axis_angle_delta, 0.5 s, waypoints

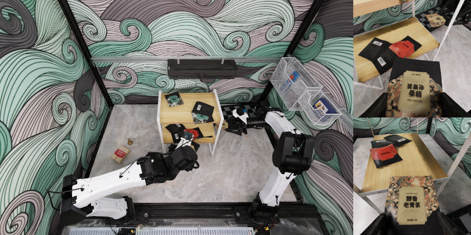R 399 -214 195, 19 88 -43, 98 -20 2, 67. L 201 31 268, 72 -36 -60, -46 -89 -1, 69. Camera -131 74 890, 64 0 -76, 0 -100 0

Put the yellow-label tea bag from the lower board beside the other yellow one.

right position: -6.2 -2.9 -0.4; rotation: -0.65 -0.05 -0.76 17.6; gripper: 6.2
left position: 0.8 -1.2 -11.2; rotation: -0.61 0.03 0.79 1.6; gripper: 6.4
